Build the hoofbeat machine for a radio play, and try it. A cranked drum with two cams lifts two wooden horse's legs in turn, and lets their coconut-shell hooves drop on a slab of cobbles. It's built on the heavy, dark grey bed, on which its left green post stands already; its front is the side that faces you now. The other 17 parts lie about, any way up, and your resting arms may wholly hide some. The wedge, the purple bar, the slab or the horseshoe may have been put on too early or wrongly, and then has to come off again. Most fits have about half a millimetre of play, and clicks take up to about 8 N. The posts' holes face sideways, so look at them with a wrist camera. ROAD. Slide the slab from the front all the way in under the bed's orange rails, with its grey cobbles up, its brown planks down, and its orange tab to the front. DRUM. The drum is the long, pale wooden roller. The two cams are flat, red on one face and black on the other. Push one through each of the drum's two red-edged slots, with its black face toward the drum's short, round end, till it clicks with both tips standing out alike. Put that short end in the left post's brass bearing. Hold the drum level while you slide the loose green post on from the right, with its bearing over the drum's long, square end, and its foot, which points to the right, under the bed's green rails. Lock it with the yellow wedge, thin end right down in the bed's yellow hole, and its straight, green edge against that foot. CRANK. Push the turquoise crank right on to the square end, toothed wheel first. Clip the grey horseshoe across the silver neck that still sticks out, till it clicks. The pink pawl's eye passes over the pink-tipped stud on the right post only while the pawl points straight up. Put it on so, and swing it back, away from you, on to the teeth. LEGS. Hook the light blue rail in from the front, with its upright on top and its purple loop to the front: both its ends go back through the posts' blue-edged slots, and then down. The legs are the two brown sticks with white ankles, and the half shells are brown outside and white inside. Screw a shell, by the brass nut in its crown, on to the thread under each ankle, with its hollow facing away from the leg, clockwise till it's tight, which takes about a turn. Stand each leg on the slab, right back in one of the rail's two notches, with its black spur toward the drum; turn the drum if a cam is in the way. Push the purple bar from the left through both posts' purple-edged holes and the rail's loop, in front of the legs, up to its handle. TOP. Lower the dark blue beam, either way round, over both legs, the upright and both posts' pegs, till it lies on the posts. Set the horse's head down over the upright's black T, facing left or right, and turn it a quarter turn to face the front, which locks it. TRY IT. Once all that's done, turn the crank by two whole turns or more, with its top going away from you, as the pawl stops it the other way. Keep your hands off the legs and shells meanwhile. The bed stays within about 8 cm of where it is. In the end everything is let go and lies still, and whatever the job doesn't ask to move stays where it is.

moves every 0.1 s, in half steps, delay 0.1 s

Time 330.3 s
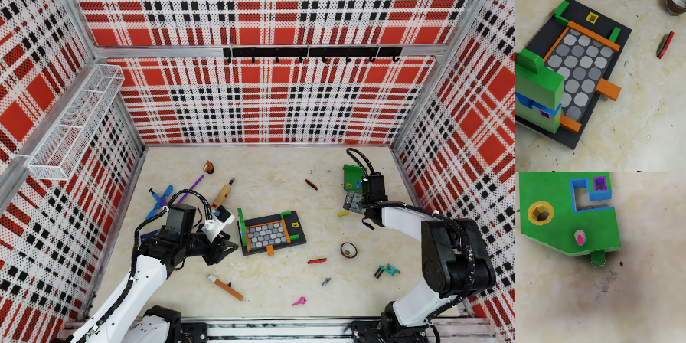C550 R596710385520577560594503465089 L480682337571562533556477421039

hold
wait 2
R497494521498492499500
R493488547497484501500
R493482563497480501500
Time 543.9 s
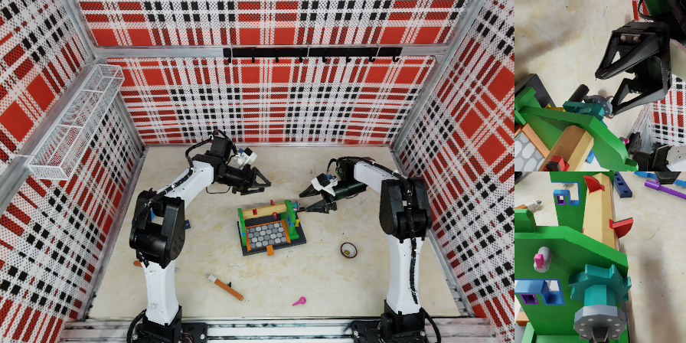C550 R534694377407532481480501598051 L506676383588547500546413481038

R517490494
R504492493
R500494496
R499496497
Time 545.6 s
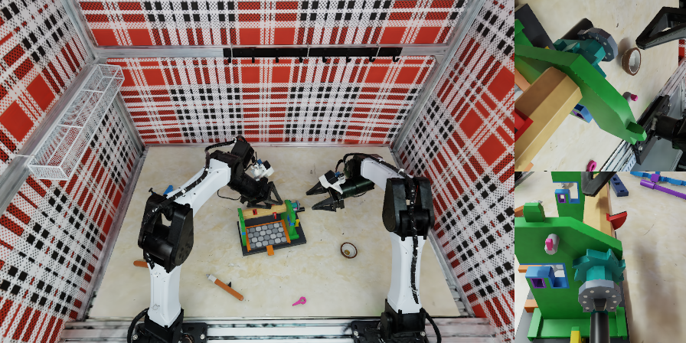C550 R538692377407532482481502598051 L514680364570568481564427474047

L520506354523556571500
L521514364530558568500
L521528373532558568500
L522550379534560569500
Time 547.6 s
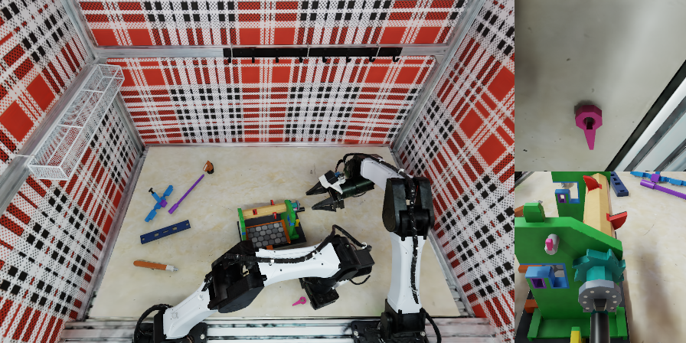C550 R538692377407532481481502598051 L536707305484598493536499407047

L497494501
L497494501
L498496499
hold
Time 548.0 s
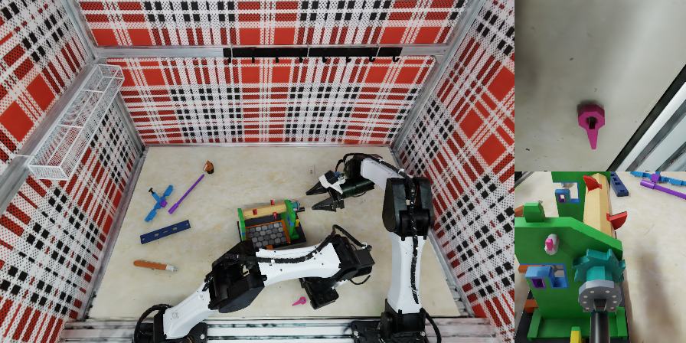C550 R538692377407532481481502598051 L536706305484598493536500407047

hold
hold
hold
L500526504502496497500
L500550507503494495500
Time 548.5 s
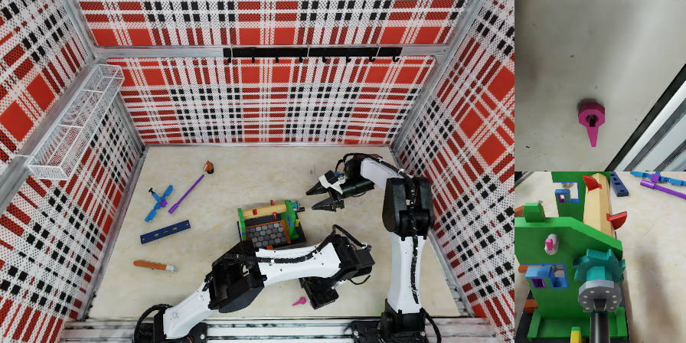C550 R538692377407532481481502598051 L536706305483598493537500407047

L497568505503494495500
L497566505501496494500
L500554504501498494500
L496546502500498496500
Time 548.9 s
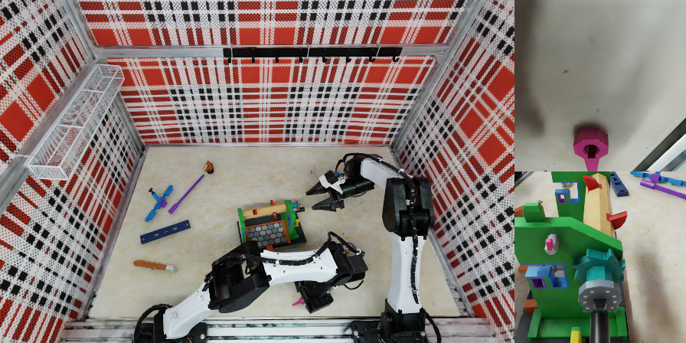C550 R538692377407532481481502598051 L534715305482598493538500408047

L496532502500498496492
L498522503501498498492
L500512504501498498495
L500508504
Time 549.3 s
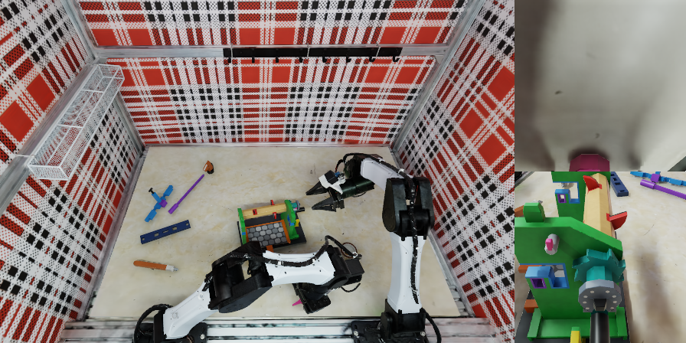C550 R538692377407532481481502598051 L533719305483598493539500408040

L500508504
L500508504
L498508503
L496508502
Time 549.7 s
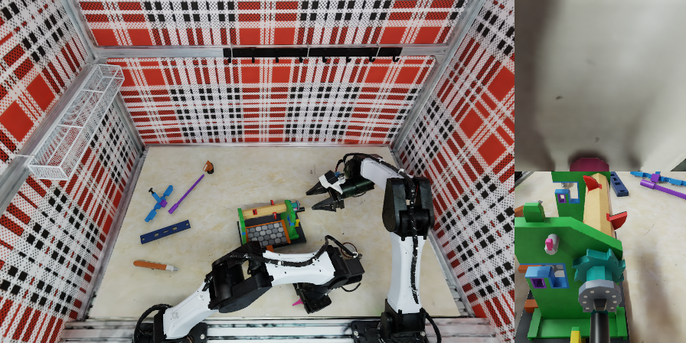C550 R538692377407532481481502598051 L534719305484598493539500408039

L495506501
L497502501
hold
hold
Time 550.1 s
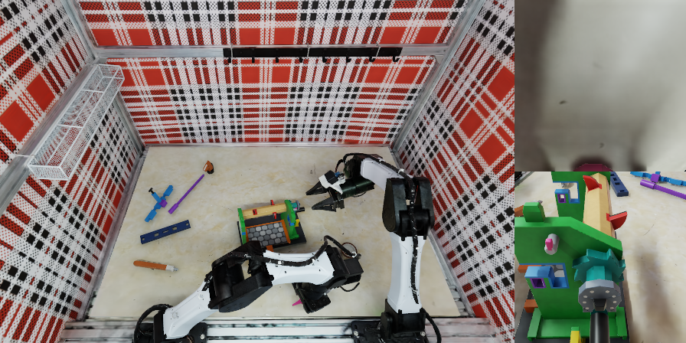C550 R538692377407532482481502598051 L533720305483598493539500408039

hold
L498500499500500500460
L498500499500500500460
L498500499500500500481
L498500499500500500481
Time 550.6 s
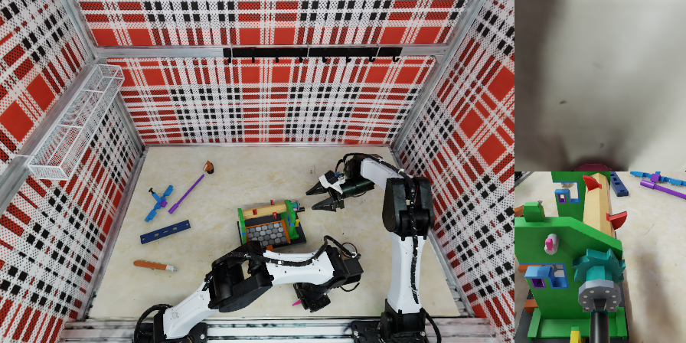C550 R538692377407532482481502598051 L533720305483598493539500408019

L500500500500500500481
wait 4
R498482468480498491484 L496474500500502500490
R494462434463498481484 L491450499501504503490
R481440389438500464491 L488438505508520502490
R470418353423502453500 L488428509514538499490
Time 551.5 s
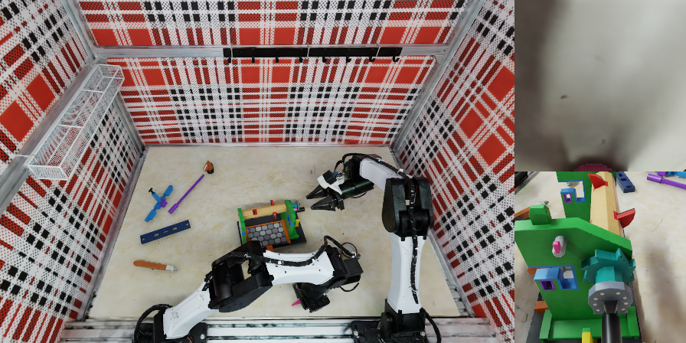C550 R538692373409534478481512597036 L532720305481598493539501408019

R458408339421510445500 L492420518525568496490
R453416338420518439500 L489416523534590497490
R451440346424526439500 L476420521543606506490
R446454362431530439500 L472424523549614512490
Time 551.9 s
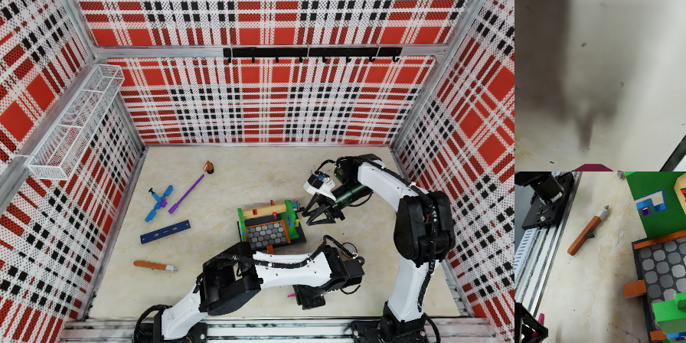C550 R530679348419546464488547587036 L529712307481598510512512401019

R447476393448530451500 L477426531552614519490
R448490419462528462500 L483422534553612520490
R458510445479520476500 L486420536557610526490
R462522462491510488500 L484418535558606532490
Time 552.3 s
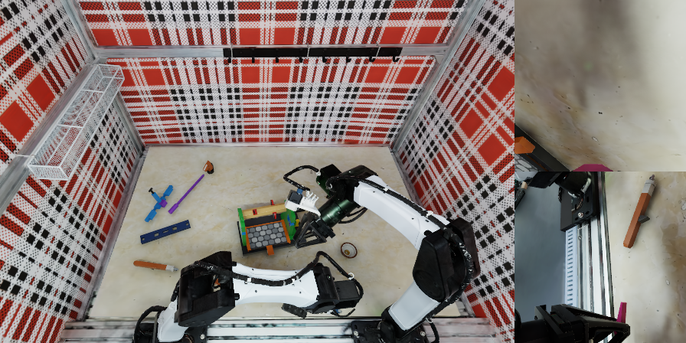C550 R520675326429555456509569572036 L520703308485589544451532419019

R478516482500506496500 L486414531562602536490
R489508498504506500500 L486414531565596540490
R497498505507506504500 L488416528564586542490
R501494503507504504500 L490418524562576541490
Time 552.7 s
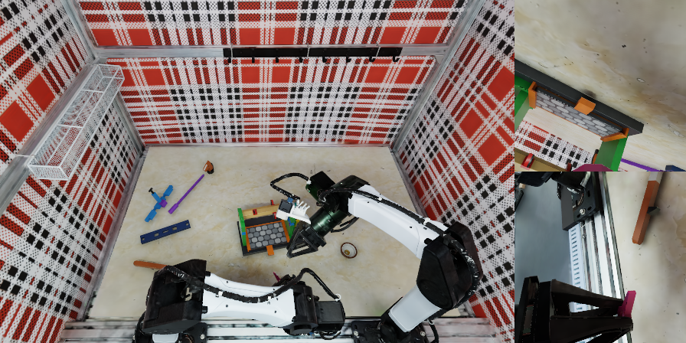C550 R517677323430556455512571569036 L513697310495574567417534456019

R503494499507504504500 L494434518550556529490
R504492498507502504500 L497448510537540519490
R504492498505502503500 L506460506524524510490
R502496501 L513466505515514502490
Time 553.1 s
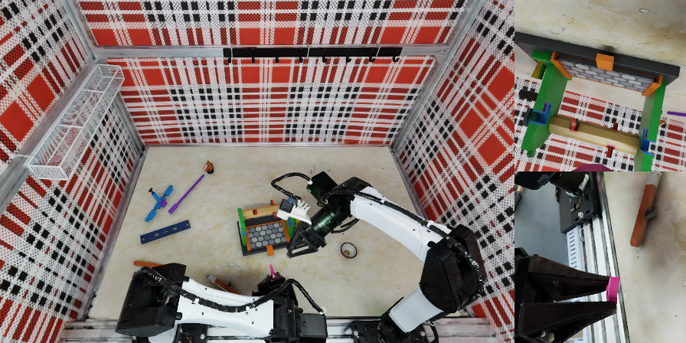C550 R517677323429556457512570570036 L508691313503559581404524487019

L515470502511508497490
R502504501 L513474501507506495490
L513474501507504495490
L512476500506504494490
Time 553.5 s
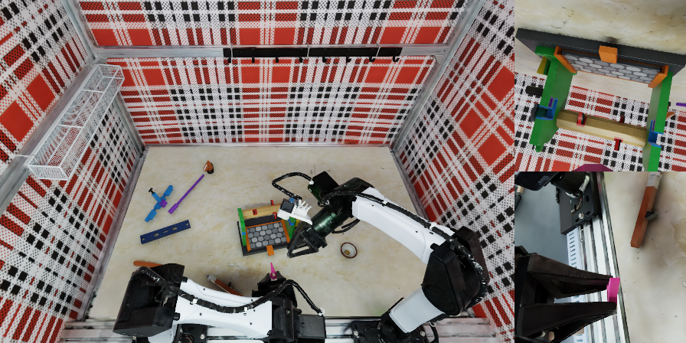C550 R517677323428556458512569571036 L508690313504556582403522491019

L512478500506504494490
L510482499504502493490
L510488499
L507494500
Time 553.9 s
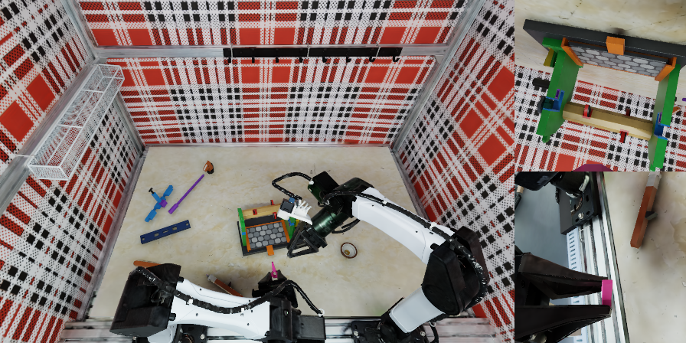C550 R517677323428556458512569571036 L508688313507554584403523493019

L507496500
L504498500
hold
hold
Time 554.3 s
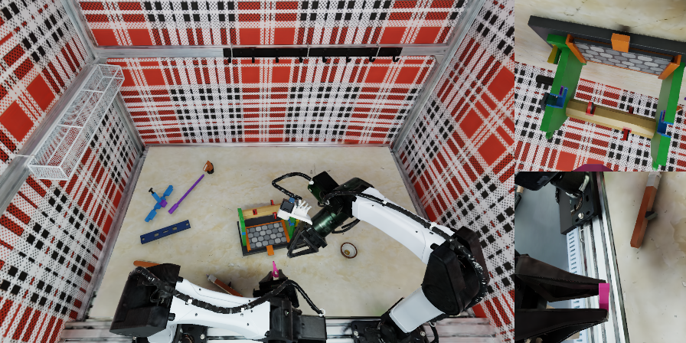C550 R517677323428556458512569571036 L509688313507554584403524493019

hold
R487508499502500501511
R473518498502502501511
R462524494502504501507
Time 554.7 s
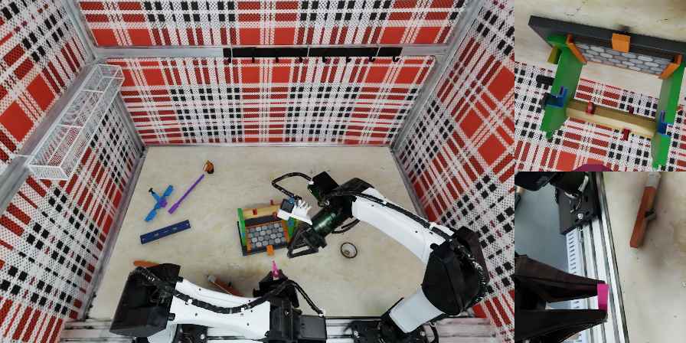C550 R516677323428556458513570571043 L509688313507554584403524493019

R456526493
R457520494505502503500
R461514496507502504500
R467512492505502503500
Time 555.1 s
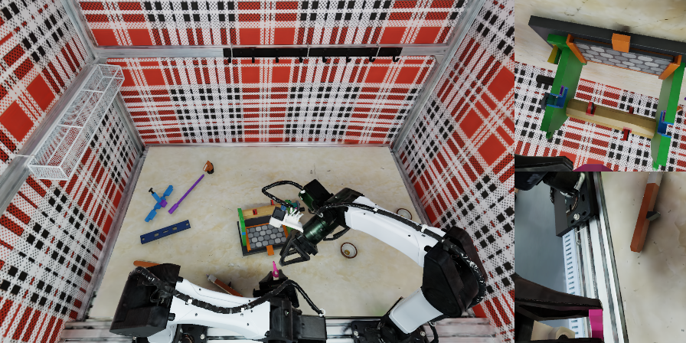C550 R511683320429556458514570570047 L509688313507554584403525493019

R472510488503500502500
R480502495502500504479
R486496501504500505479
R491494504504502505489
